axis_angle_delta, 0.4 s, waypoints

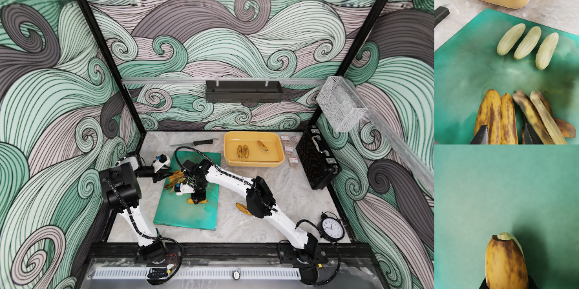R 229 164 42, -20 24 -95, 98 3 -20, 25. L 367 309 83, 33 -78 -53, -92 -39 1, 30. Camera -134 62 892, 65 0 -76, 0 -100 0

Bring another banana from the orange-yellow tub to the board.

right position: -0.6 0.0 -0.8; rotation: -0.33 0.37 0.87 1.5; gripper: 4.2
left position: -0.5 -0.3 0.4; rotation: -0.26 -0.35 -0.90 0.3; gripper: 3.1
